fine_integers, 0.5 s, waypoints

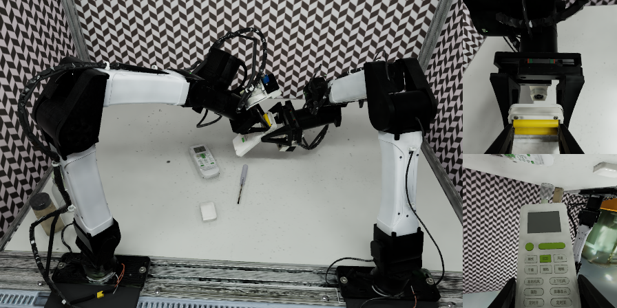R 333 -41 162, -23 96 -17, -94 -26 -22, 54. L 323 -38 197, 35 -71 -60, -93 -28 -22, 42. Camera -393 4 707, 75 4 -66, 5 -100 0
33280,-4075,16153,-16032,10006,11290,5449,32338,-3767,19656,19427,-16244,11529,4219

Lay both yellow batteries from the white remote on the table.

33228,-3972,16227,-16072,9966,11269,1291,28994,-1516,20736,20163,-16733,10437,3580
